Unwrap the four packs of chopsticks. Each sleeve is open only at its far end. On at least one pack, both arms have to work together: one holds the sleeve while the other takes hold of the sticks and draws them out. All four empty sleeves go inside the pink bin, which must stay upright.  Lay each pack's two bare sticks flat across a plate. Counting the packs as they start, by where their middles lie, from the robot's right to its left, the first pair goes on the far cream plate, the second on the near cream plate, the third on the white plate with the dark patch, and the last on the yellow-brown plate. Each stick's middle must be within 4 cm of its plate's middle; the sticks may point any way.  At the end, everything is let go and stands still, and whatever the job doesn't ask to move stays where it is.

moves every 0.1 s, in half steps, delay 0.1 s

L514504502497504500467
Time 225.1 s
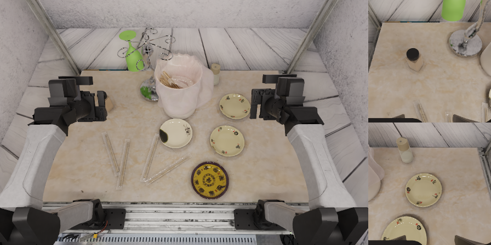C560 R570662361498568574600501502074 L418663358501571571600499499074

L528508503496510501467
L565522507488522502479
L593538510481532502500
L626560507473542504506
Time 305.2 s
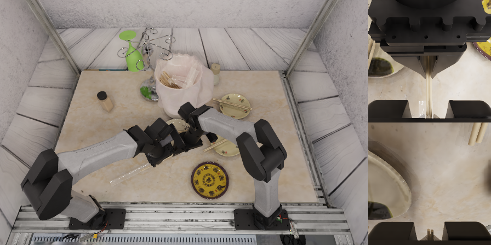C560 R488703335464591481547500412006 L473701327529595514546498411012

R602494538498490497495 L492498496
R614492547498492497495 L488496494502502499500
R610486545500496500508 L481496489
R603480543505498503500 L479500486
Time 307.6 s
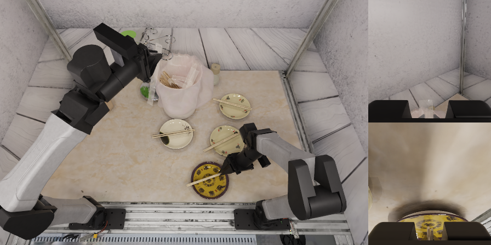C560 R535707315462591484533497406006 L482597368560491579580506440012

L544432593522492470500
L550468598514494479500
L554498600504494486500
L556516602500496490500
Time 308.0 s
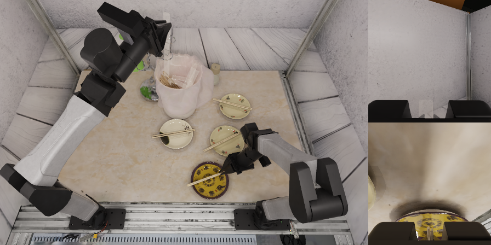C560 R535706315461591485534499406006 L489586382556473578582504443012

L555550597492496493500
L554578593488496497500
L545612582481496502500
L540630573478496505500
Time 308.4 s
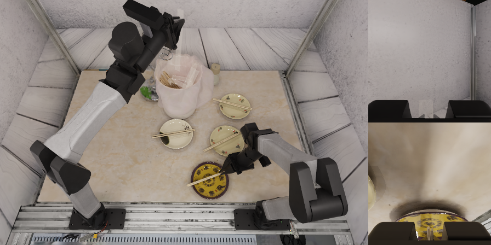C560 R535706315461591485534499406006 L497595395556475579582504443012

L531644557477496506500
L526662551475496507500
L525680547473496508500
L523688545472494510500
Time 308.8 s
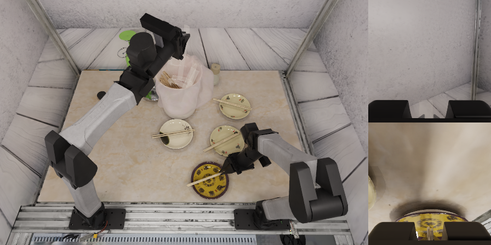C560 R535706315461591485534499406006 L501613401557485581582503443012

L517672537473494508500
L514648530477494506500
L510606522483494504500
L508574519487496500500
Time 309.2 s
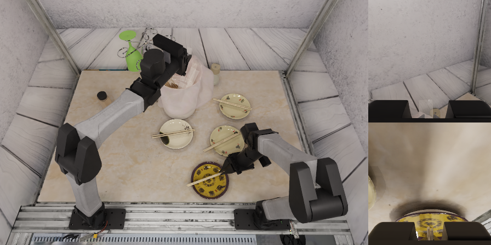C560 R535706315461591485534499406006 L503636404557499582582503443012

L507552518490496497500
L505544516493496498500
L506548513492496499500
L506550513489496499500
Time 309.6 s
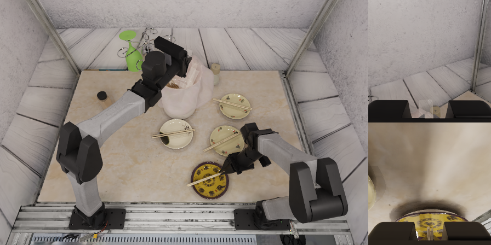C560 R535706315461591485534499406006 L503637404557499582582503443012

L506552513489496499500
L504550515489496499500
L503546513490496500500
L502534509493496501500
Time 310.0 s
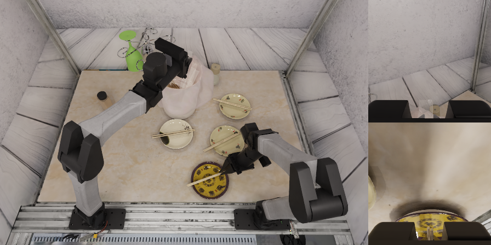C560 R535706315461591485534499406006 L504640405557500582582501443012

L500514503
L498498501
L500492500
L502492499
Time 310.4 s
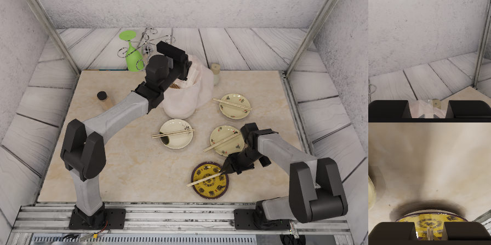C560 R535706315461591485534499406006 L504645406555503583583500445012

L502492499
L502492499
L502492499
L502492499
L502492499
L502494499
L502494499
R499506508506500501500 L502494499
R497514515508500501500 L503494500504500499500
R497524512506500501500 L503506500
R499536508 L502518499
R500542497 L499534498498500501500
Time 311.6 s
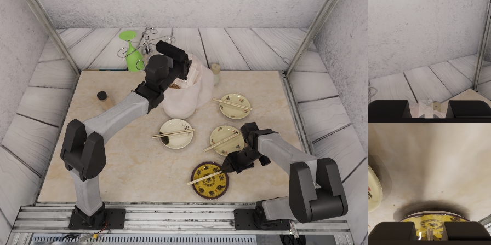C560 R535707317461591488534502406006 L504643406555501583583500445012

R503542485493500498500 L499544498495500504500
R502532486493500498500 L499534498
R501524492 L502524499
R501518492 L500520500497500502514
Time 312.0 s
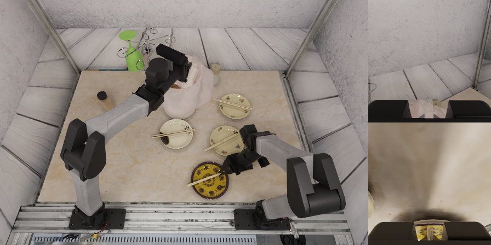C560 R535710317461591487534501406006 L503646406555501583583500445012

R501516492 L500520500497500502514
R501516489 L500522500497500502509
R500516490 L502520499
R501514492 L502520499
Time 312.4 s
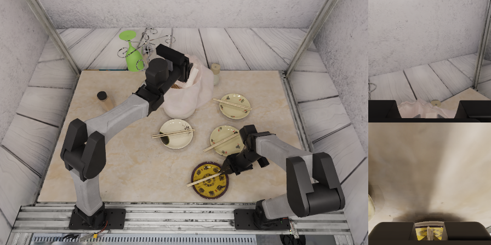C560 R535711316462591487534501406006 L503646406555501583583500445025

R499508496 L500516500
L498512501
R498502501500500500518 L501508502
R500502500500500500518 L501506502
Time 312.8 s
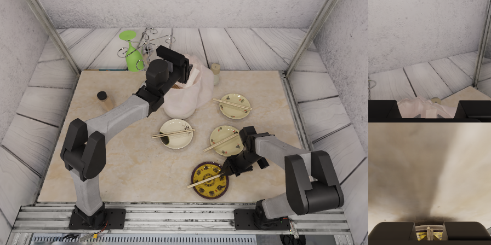C560 R536712316462591486534500406008 L503648406555502583583500445025

R500500500500500500512 L501504502
hold
hold
hold
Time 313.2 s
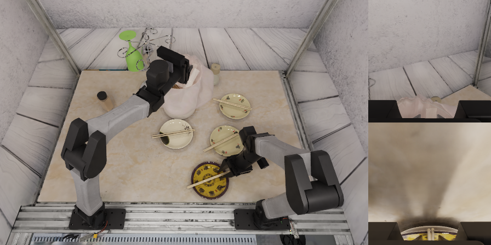C560 R536713316462591486534500406024 L503649406555503583583500445025

L492496486494500505500
L482496471485500510500
R497482510504500502500 L461494439471500518500
R496466521510500503500 L440484409459500525500
R496446521511500501500 L419462373453500530500
R496426521513500500500 L404454351448500534500
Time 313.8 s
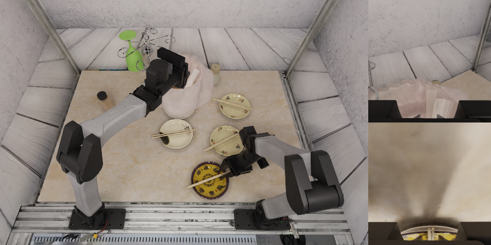C560 R536712316462591486534500406024 L499653400554520582583500445025

R502422506509502493540 L401458344445500537500
R510428487500502484540 L399468348442500536500
R517442471496504475539 L391480367445494534540
R522452464493504469518 L380488386450488530540
